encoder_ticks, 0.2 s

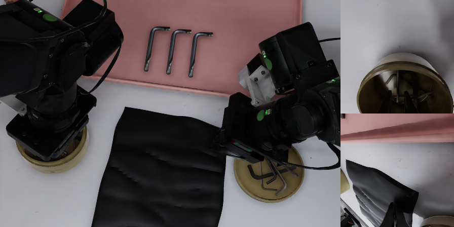R joints 24 101 50 -18 -27 41, 288 -87 18, 9 57 -81, -16 -80 -58, 0. L joints -32 111 75 -58 -7 -90, 288 143 27, 0 14 -99, 83 -55 -8, 15. Camera 3 1 701, 44 -3 -90, -1 -100 3
2323,3195,2622,1845,1736,2511,0,1682,3312,2906,1386,1970,1028,15

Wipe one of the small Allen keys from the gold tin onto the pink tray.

2326,3199,2620,1845,1754,2511,0,1690,3336,2906,1397,1976,1038,16
